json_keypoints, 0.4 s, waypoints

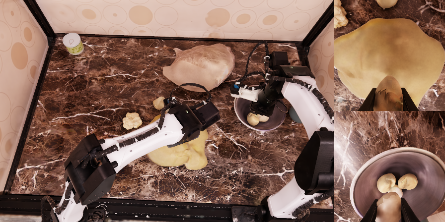R 358 -310 109, 12 2 -99, 91 -41 10, 32. L 266 -31 91, 27 9 -96, 33 -94 1, 35. Camera -2 8 866, 42 -1 -91, -1 -100 0
{"right": {"points": [343.2, -312.3, 227.8, 334.0, -299.4, 106.0, 381.3, -320.8, 111.4]}, "left": {"points": [234.6, -41.8, 206.6, 275.6, -57.0, 91.6, 257.4, -5.6, 91.2]}}

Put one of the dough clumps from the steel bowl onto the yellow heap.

{"right": {"points": [343.5, -312.3, 230.3, 336.2, -299.1, 108.6, 381.7, -319.8, 114.1]}, "left": {"points": [239.5, -39.9, 184.7, 279.6, -54.6, 69.5, 262.2, -4.8, 69.2]}}
